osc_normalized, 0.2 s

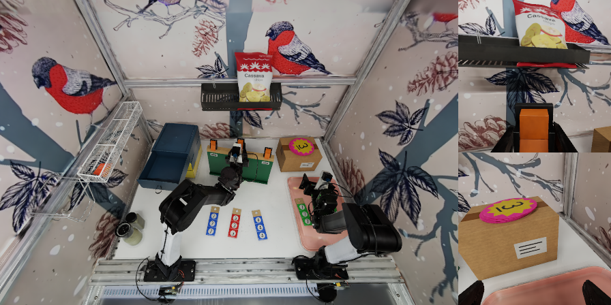R 362 -353 127, 97 -20 -15, -22 -97 -9, 96. L 449 10 274, 94 -20 28, -22 -98 3, 34. Camera -116 61 899, 64 0 -77, -1 -100 -1

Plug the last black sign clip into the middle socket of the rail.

[0.000, 0.000, 0.000, 0.000, 0.000, 0.000, -1.00, -0.001, 0.000, -0.001, 0.005, -0.005, 0.000, 0.52]
